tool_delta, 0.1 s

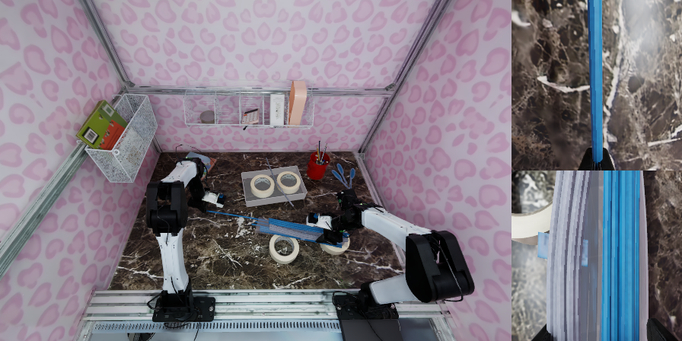R 254 814 354, -50 86 8, 16 0 99, 63. L -223 826 462, 11 96 -24, -17 -22 -96, 3. Camera 871, 0 77 64, 100 0 0

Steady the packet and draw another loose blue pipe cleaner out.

R500500500500500500493 L464507490497501504497
